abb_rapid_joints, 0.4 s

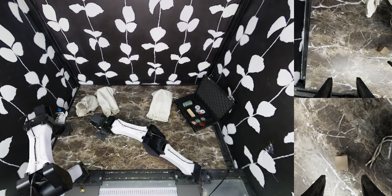R joints 67 145 132 -50 5 7, 255 235 63, 25 38 -89, 84 -54 1, 56. L joints 31 65 61 -67 8 22, 212 407 173, 32 4 -95, 14 -99 0, 40. Camera -120 -39 877, 63 -1 -77, -1 -100 1
T_ROB_R: MoveAbsJ [67.4,144.9,132.4,-50.3,4.6,7.3], vmax, fine, tool0;
T_ROB_R: g_MoveTo 56.4;
T_ROB_L: MoveAbsJ [30.6,65.4,61.1,-67.2,7.8,21.5], vmax, fine, tool0;
T_ROB_L: g_MoveTo 40.1;

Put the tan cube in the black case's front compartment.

T_ROB_R: MoveAbsJ [67.1,148.7,134.4,-47.3,3.6,5.3], vmax, fine, tool0;
T_ROB_R: g_MoveTo 56.8;
T_ROB_L: g_MoveTo 40.6;
